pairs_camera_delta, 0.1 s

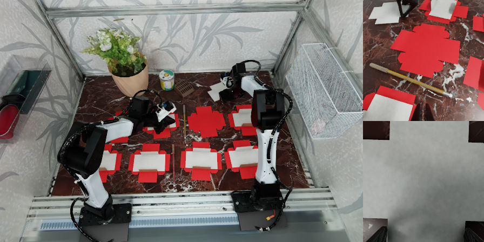R 252 -124 1123, -14 22 97, 91 -36 21, 79. L -42 1 954, 78 1 62, 39 77 -51, 2. Camera 903, -2 -54 -84

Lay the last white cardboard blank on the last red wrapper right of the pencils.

R: position x=-3 y=-21 z=-39 rotation rx=+1.1 ry=-0.1 rz=+0.5 grip=-5 | L: position x=+0 y=+0 z=+0 rotation rx=+0.0 ry=+0.1 rz=+0.0 grip=+1
